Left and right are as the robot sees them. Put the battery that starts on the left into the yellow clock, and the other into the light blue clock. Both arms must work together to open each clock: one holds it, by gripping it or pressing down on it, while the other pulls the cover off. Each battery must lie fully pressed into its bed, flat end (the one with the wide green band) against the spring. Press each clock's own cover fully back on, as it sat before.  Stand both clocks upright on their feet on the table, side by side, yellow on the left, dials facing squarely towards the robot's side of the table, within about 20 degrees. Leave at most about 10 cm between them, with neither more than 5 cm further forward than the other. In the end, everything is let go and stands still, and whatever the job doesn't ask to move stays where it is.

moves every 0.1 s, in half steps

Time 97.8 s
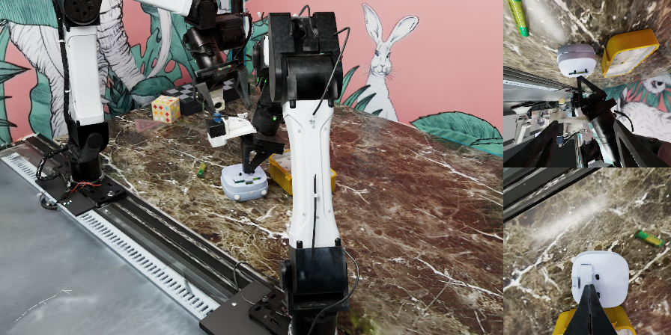C531 R498632463468594490467499595000 L491607483540565436590485541071

R501540492493498497500
R501542492492498499500
R504540491490498498500
R504536491490498498500
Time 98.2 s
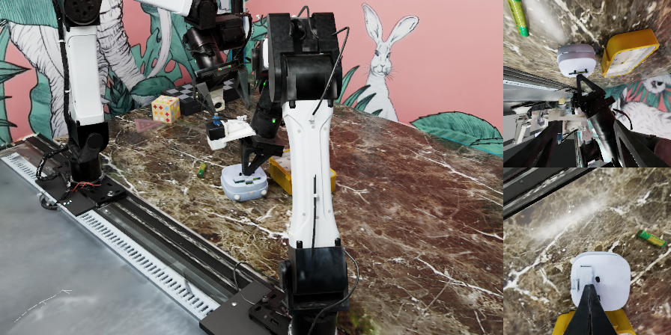C531 R498633463468594490467499594000 L491607483540565436590485541071

R504534491490498498500
R504532491492498499500
R504532491492498499500
R504532491490498498500
R504530491492500499500
